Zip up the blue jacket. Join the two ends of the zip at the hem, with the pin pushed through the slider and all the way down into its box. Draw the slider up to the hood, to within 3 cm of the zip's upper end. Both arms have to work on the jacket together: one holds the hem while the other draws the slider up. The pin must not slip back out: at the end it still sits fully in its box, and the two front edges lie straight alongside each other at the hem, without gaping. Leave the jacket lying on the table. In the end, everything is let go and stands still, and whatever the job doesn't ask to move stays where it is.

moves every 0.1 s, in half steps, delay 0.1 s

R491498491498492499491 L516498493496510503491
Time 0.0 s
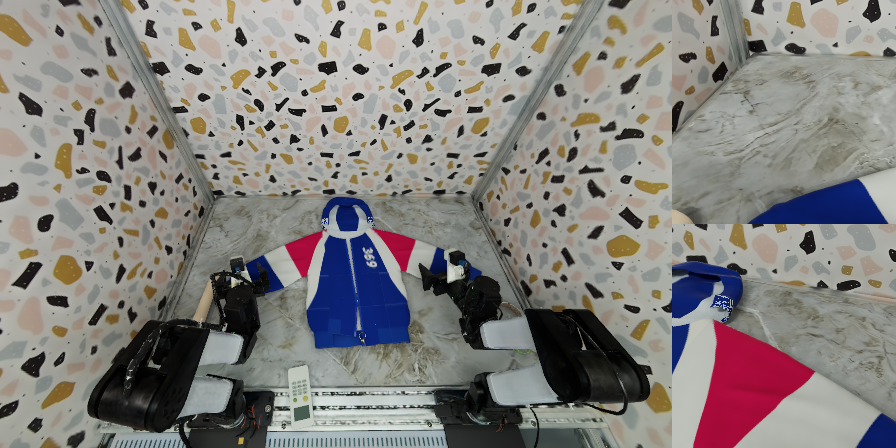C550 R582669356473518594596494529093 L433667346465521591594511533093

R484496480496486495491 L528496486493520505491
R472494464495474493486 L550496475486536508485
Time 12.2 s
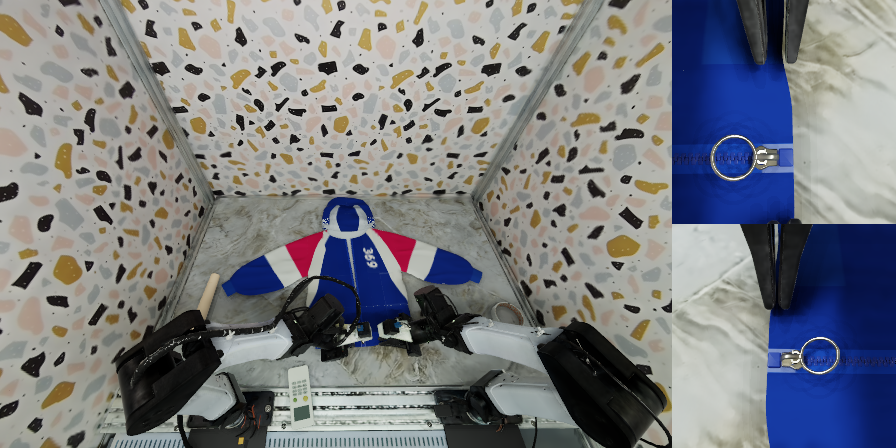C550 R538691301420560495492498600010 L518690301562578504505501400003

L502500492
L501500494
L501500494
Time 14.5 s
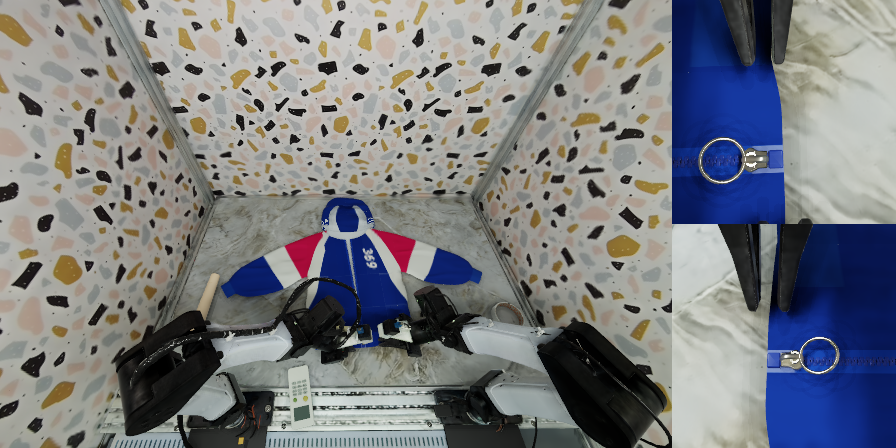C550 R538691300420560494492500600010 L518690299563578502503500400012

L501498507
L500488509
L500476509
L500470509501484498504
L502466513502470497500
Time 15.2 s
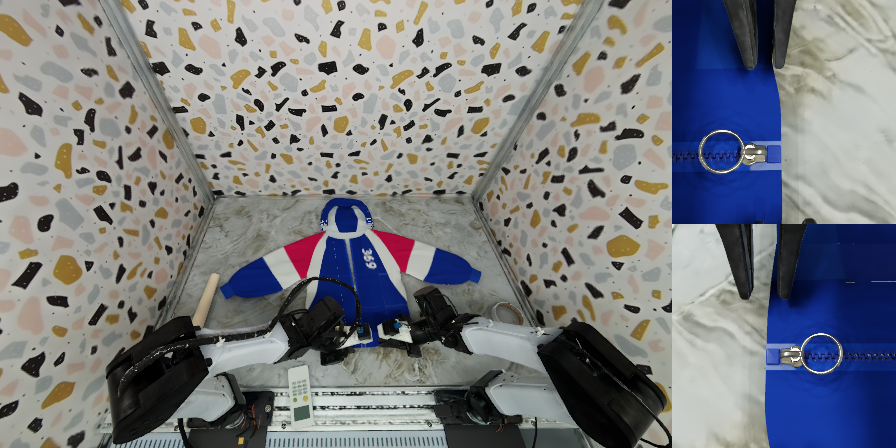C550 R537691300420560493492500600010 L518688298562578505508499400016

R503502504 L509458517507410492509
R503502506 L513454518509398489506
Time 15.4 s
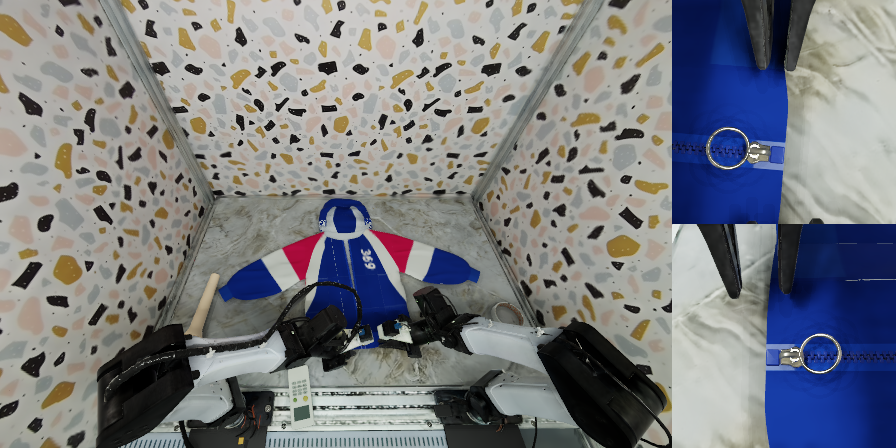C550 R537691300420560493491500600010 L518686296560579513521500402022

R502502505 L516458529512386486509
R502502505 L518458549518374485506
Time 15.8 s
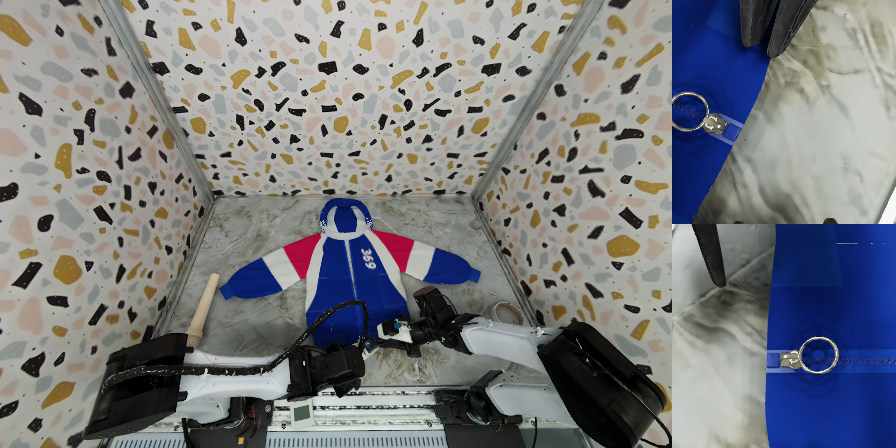C550 R537691300420560493492500600010 L520686288548582531555500417031

L514464565526400478500
L509466562525416480500
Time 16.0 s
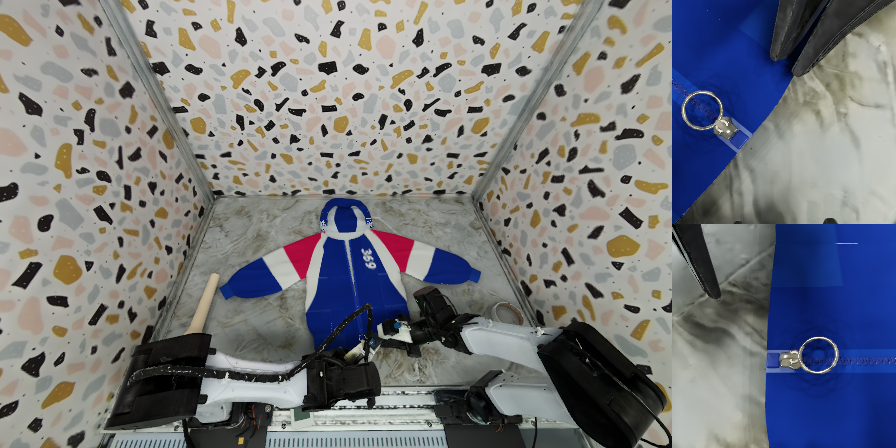C550 R537691300420560494492500600010 L522687288539582542572501431031

L505462557524440481500
L506460551523458483500
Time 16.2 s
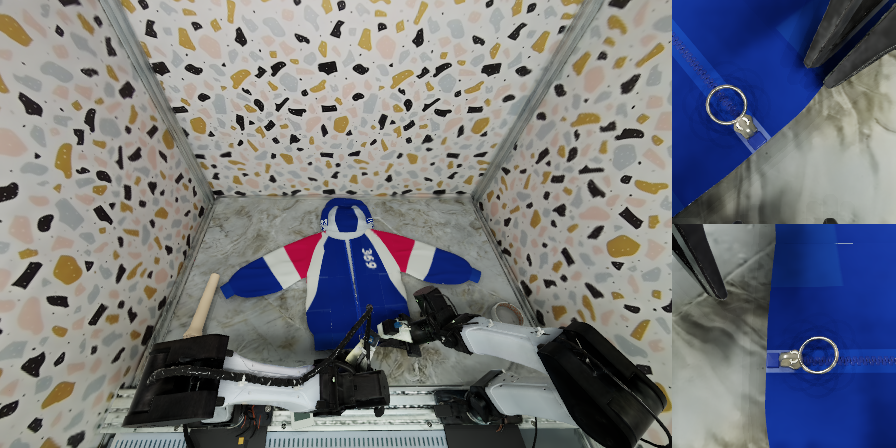C550 R537691300420560494492500600010 L521687290532581549583502444031

L507460545523472483500
L512462541524478486500
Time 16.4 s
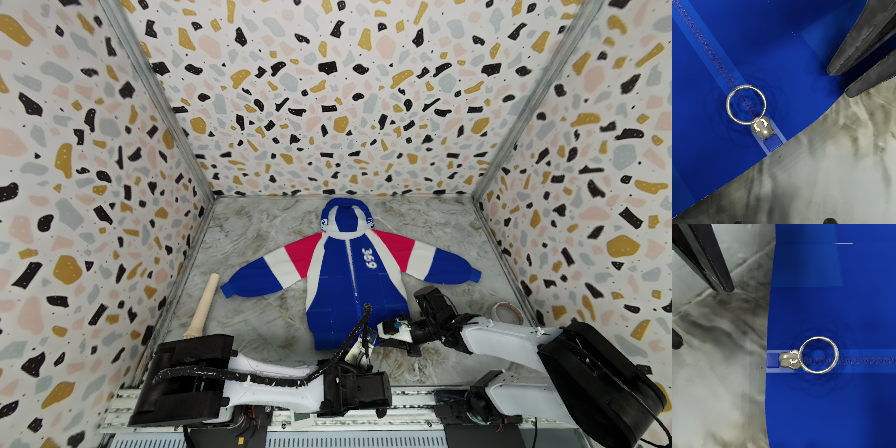C550 R537691300420560494493500600010 L521687291529580552586501449031

L514460540524482486500
L515462538523484488500
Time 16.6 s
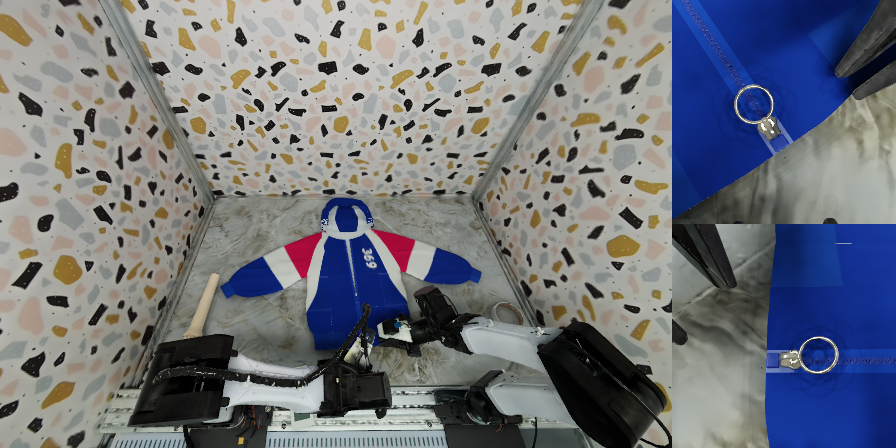C550 R537691300420560494493500600010 L520687291529580553587501451031

L515466536520486488500
L510474531518488492500
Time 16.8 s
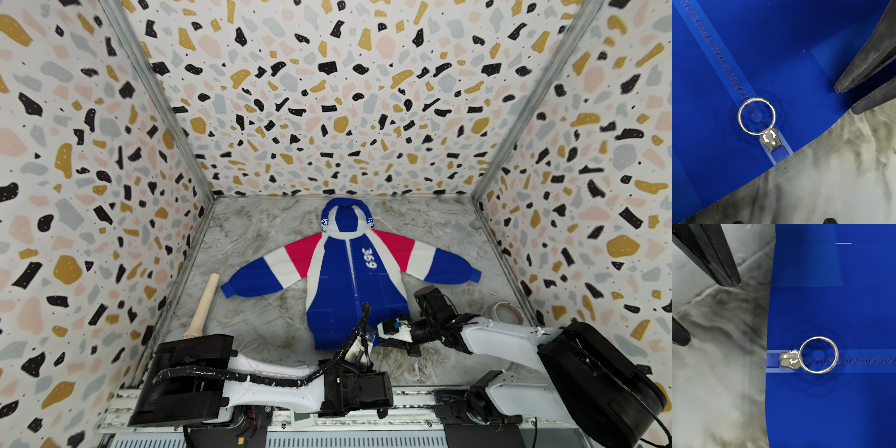C550 R537691300420560494493500600010 L521685292529578555588500453031

L505482524515492494500
L502486517511494497500
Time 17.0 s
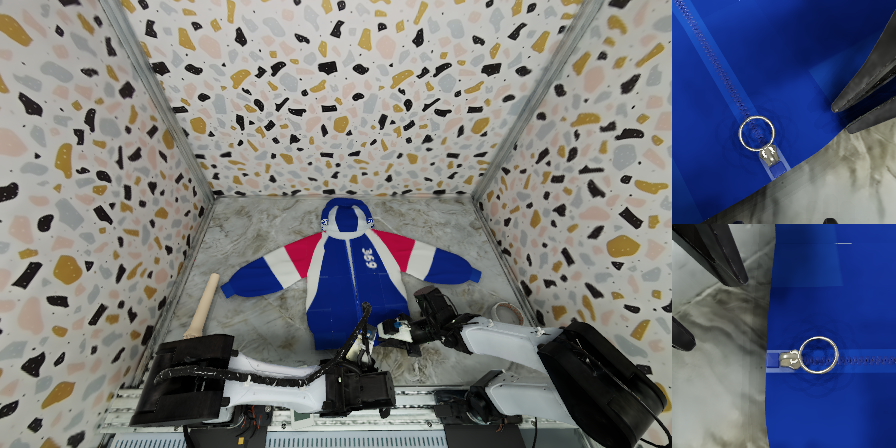C550 R537691301420560494493500600010 L522684293530576558589500455031

L500490512506498497500
L499494506
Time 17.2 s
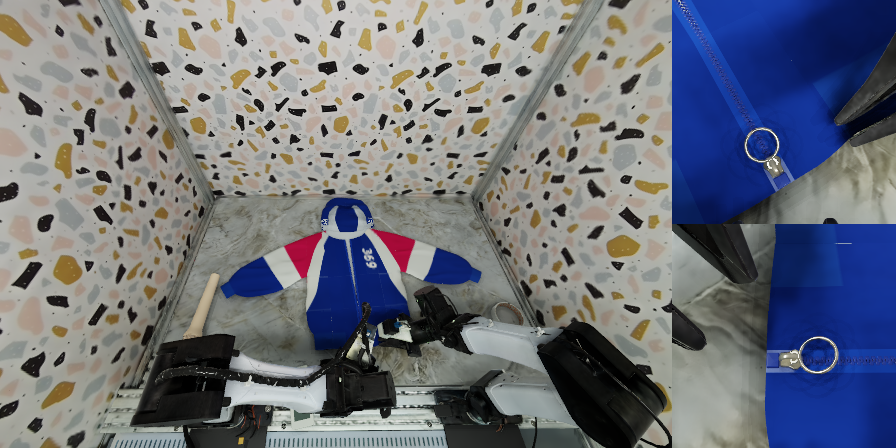C550 R537691301420560494493500600010 L522683294529574561590500456031

hold
hold
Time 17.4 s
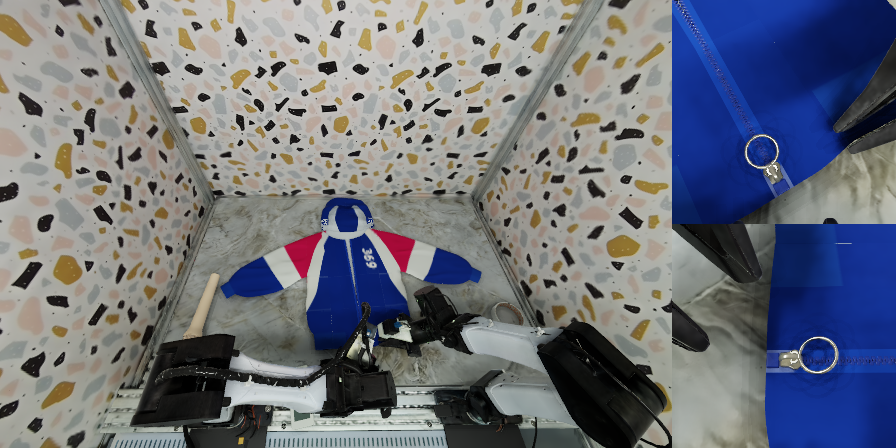C550 R537691301420560494493500600010 L523682295530573562590500457031

L496502500
L496502500
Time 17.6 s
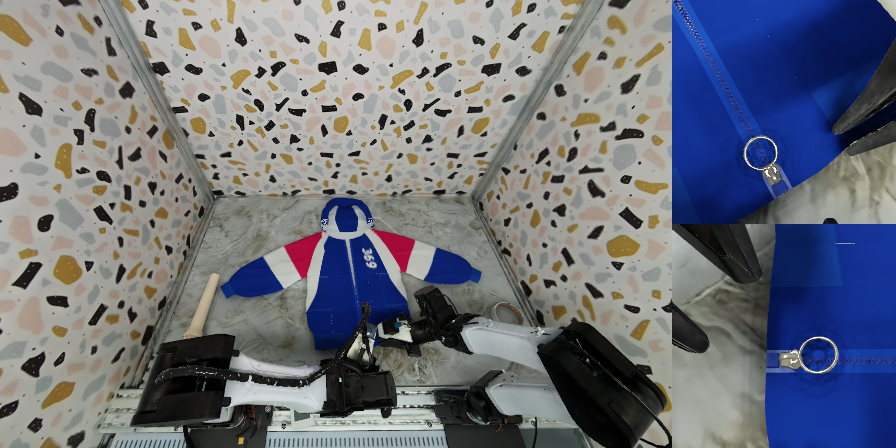C550 R537691301420560494493500600010 L523682295530572562590500457031

L496502500
L496502500
L496502500
L497502498
hold
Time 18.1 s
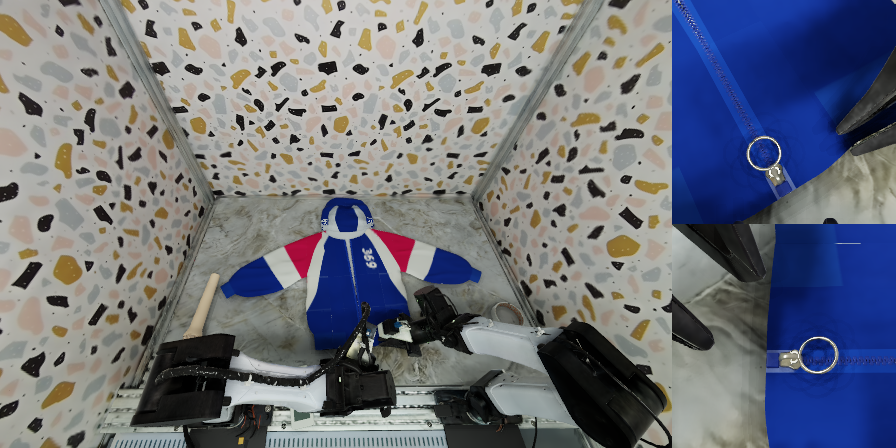C550 R537691301420560494493500600010 L522683295530573562590500457031

hold
hold
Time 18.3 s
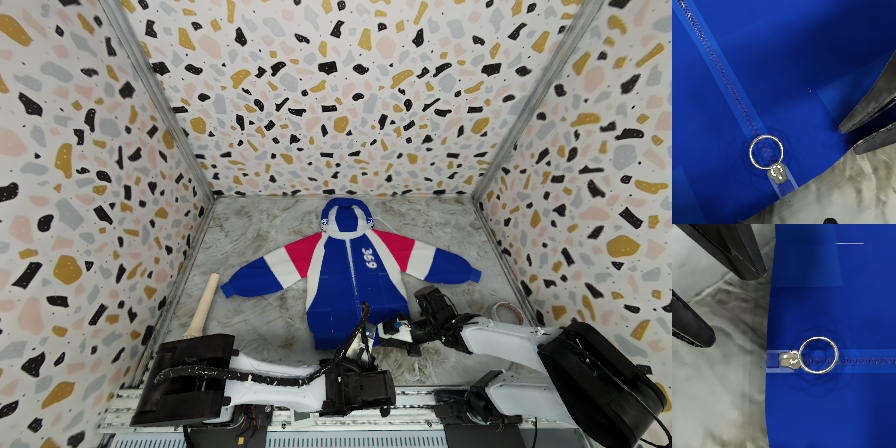C550 R538691301420560494493500600010 L522682295530573562590500457031

hold
hold
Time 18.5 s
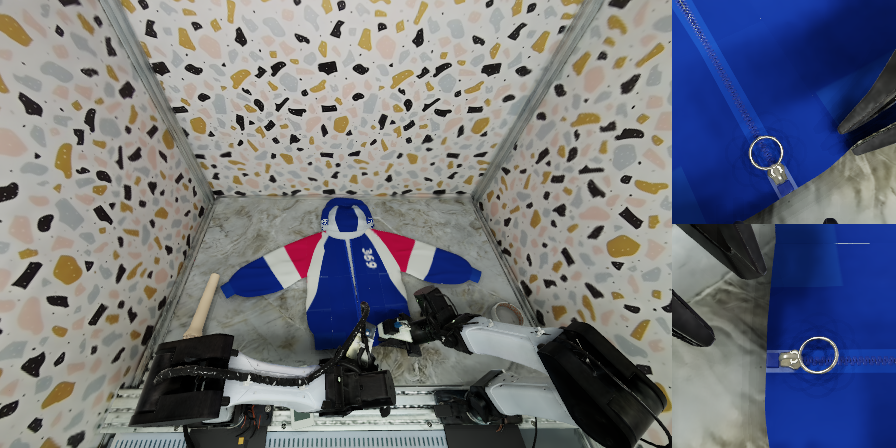C550 R538691301420560494493500600010 L522682295530572562590500457031

hold
L502504508
L505506519499498502500
L508512534
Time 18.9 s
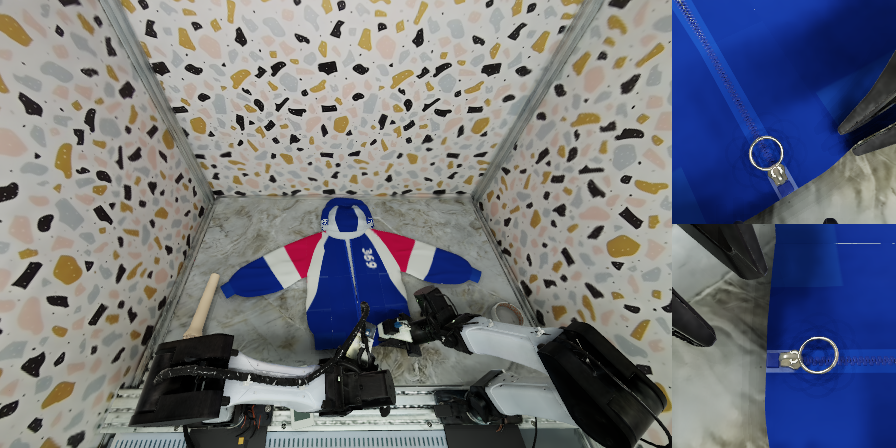C550 R538691301420560494493500600010 L522682296530572562590500457031

L512518541
L513520530
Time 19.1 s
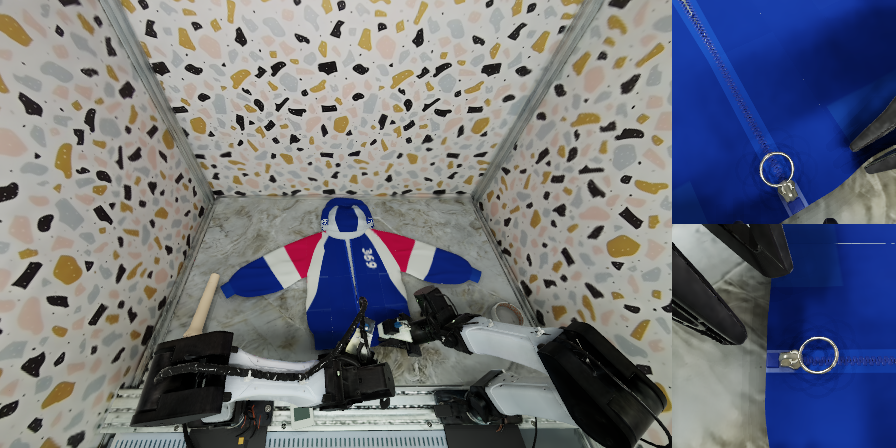C550 R538691301420560494493500600010 L522682299529572563591500458031

L514526524
L514526517499502502500
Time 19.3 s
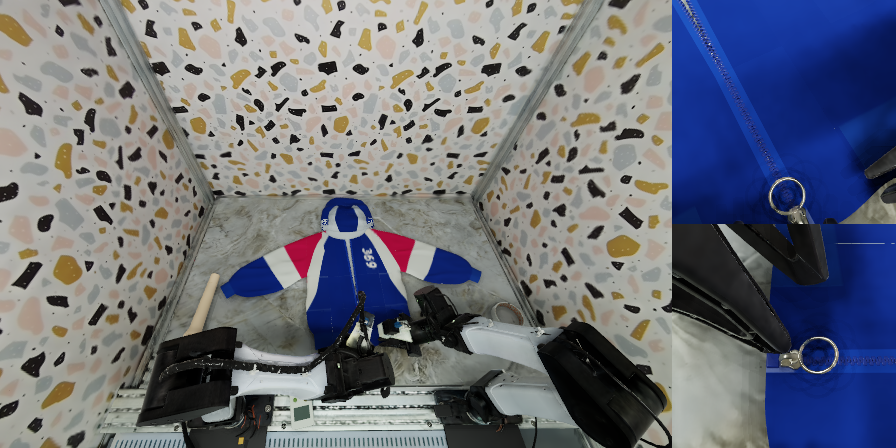C550 R538691301420560494493500600010 L522683302529572563591500459031

L512528520
L508526514
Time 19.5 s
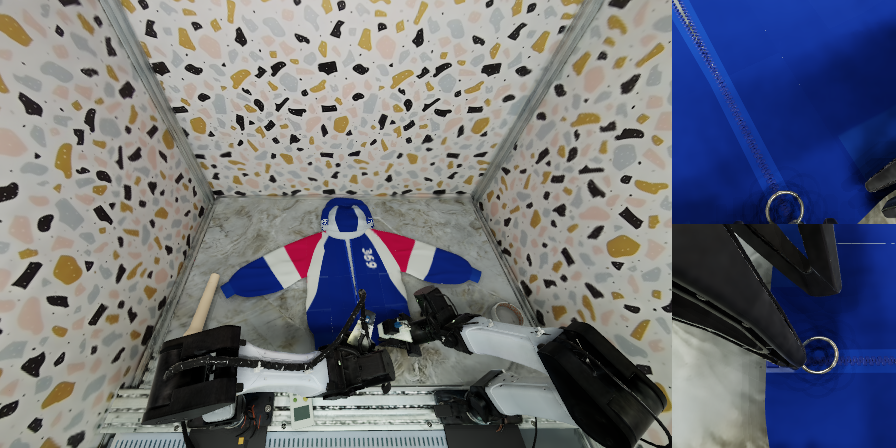C550 R538691301420560494493500600010 L523684304529572563591500459031

L508524511
L508526507
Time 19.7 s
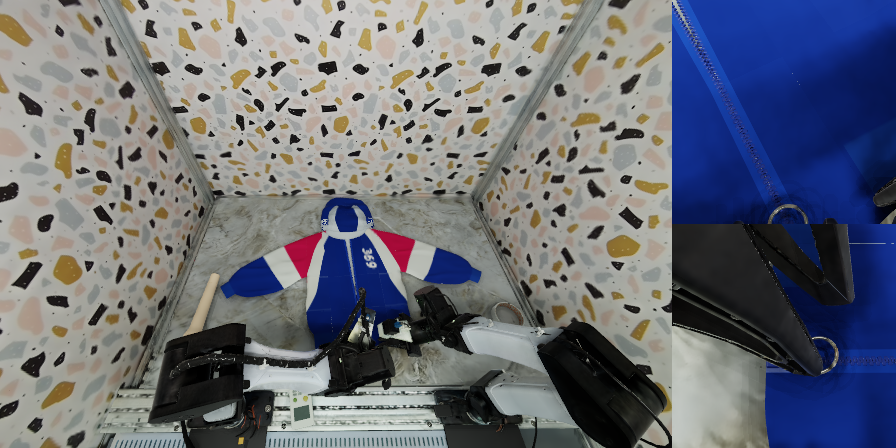C550 R538691301420560494493499600010 L524685305529572564591500459031

L505530507
L503530506
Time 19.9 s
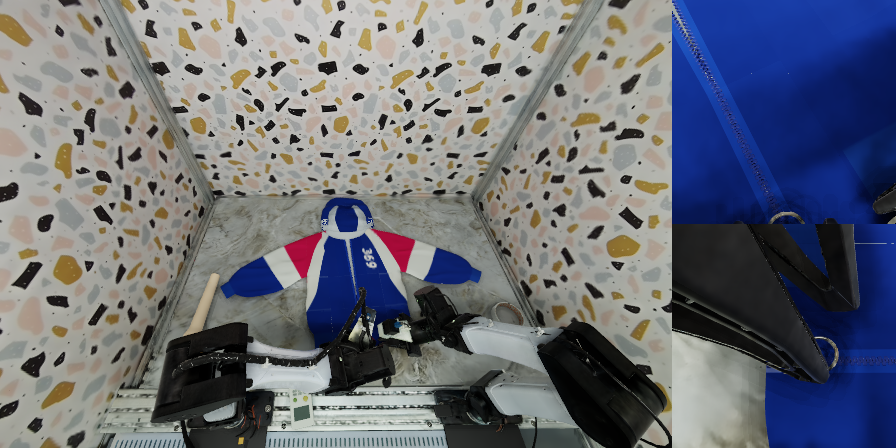C550 R538691301420560494493499600010 L524685305529571564591500459031

L503528506
L504528505
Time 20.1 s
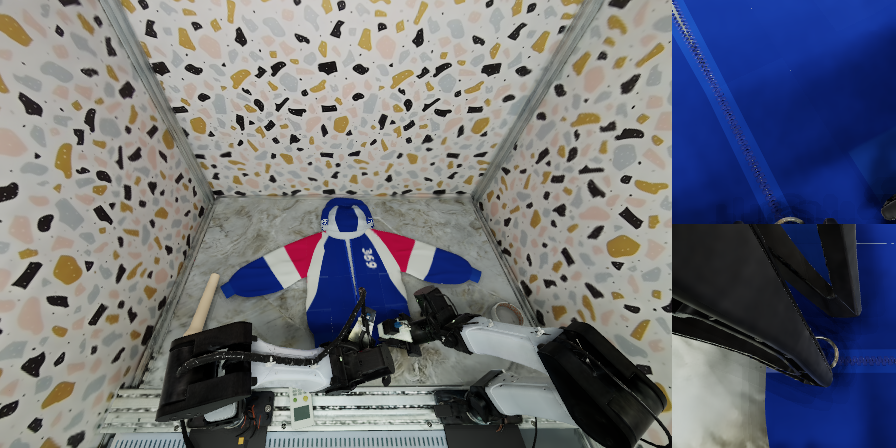C550 R538691301420560494493499600010 L524687306529572564591500459031

L505524503
L503522499
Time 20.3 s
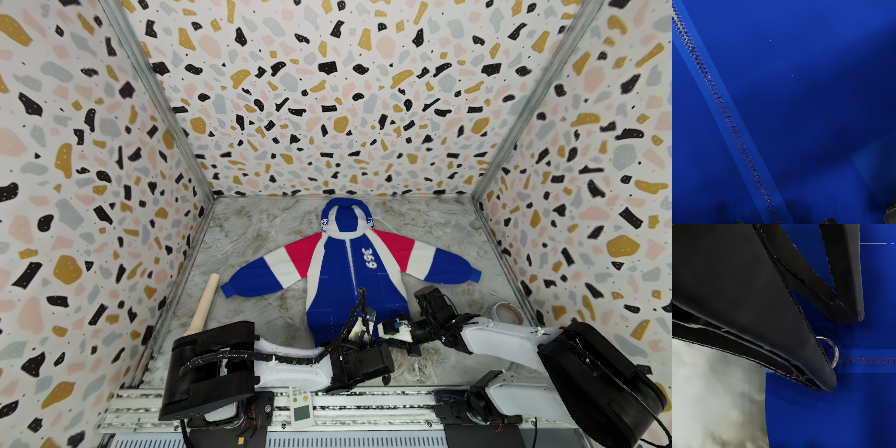C550 R538691301420560494493499600010 L524688307529572564591500459031

L503518499
L503516499
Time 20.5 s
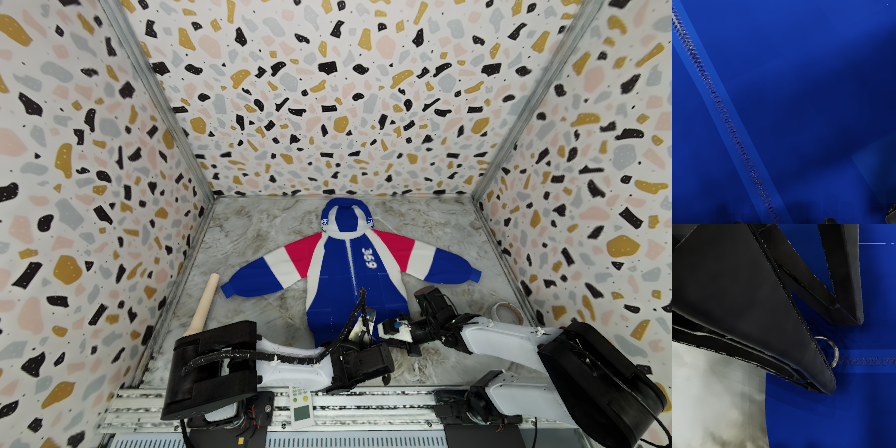C550 R538691301420560494493499600010 L524688307529572564591500459031

L501518498
L500518500
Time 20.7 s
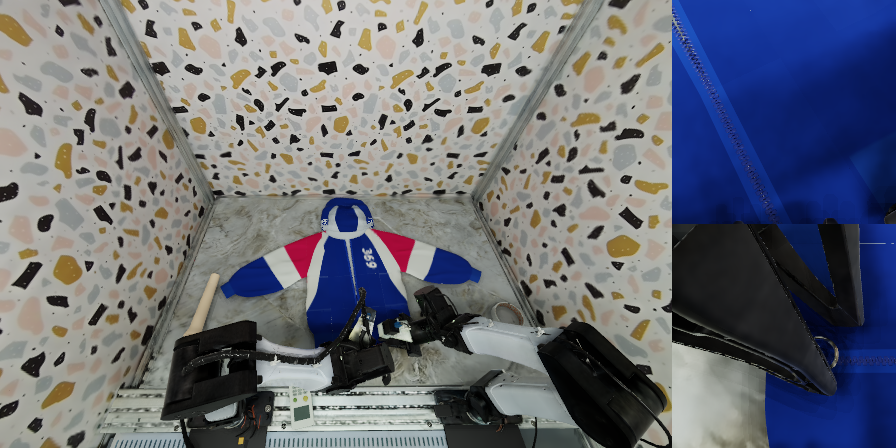C550 R538691301420560494493499600010 L524688307529572564591500458031

L500514500
L500508500
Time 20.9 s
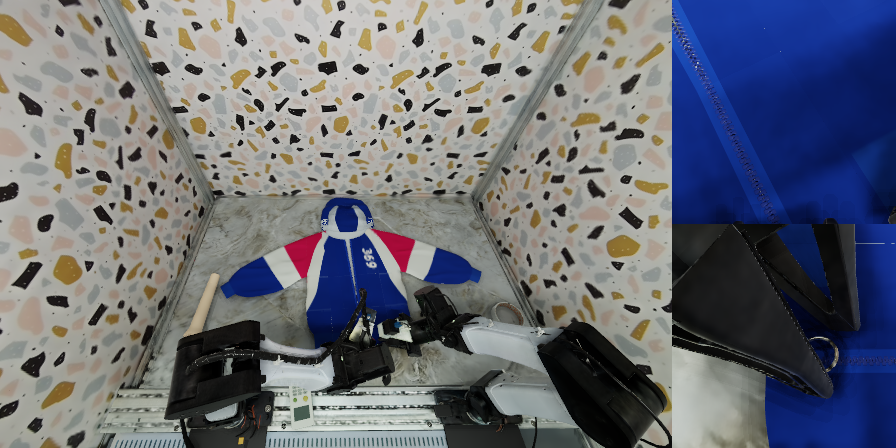C550 R538691301420560494493499600010 L524689306528572563591501458031

hold
hold
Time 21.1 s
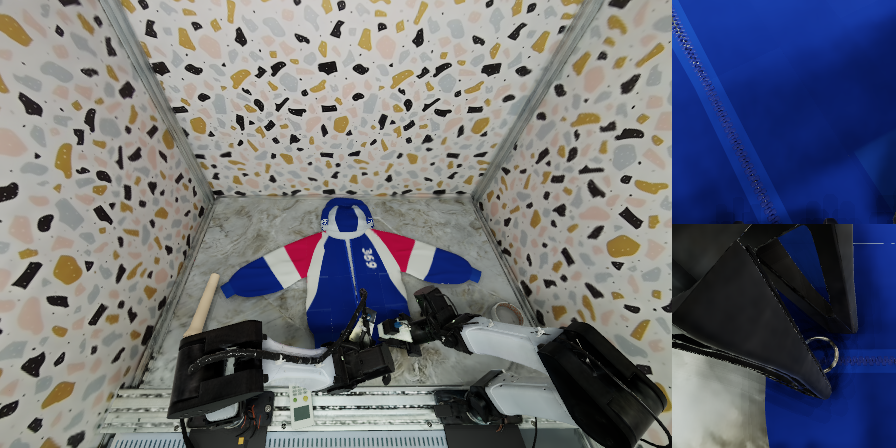C550 R538691301420560494493499600010 L524690306528573563591501458031

hold
L500500500500498500468
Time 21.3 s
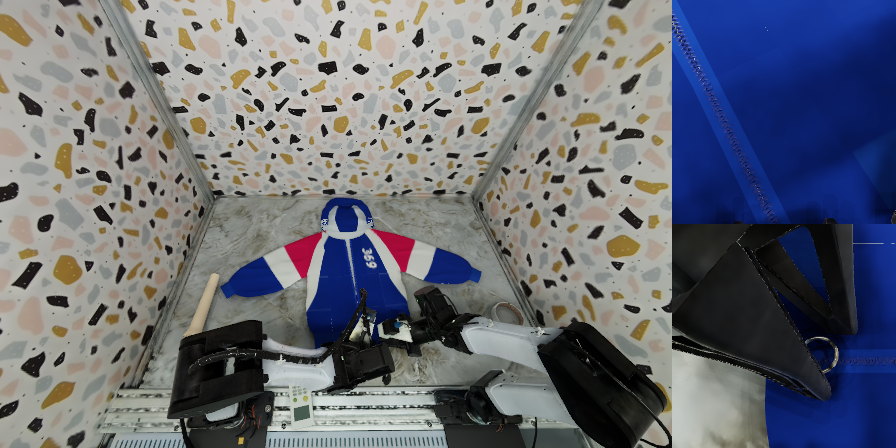C550 R538691301420560494493499600010 L525690306528573563591500458031

L500500500500498500468
L500500500500498500482
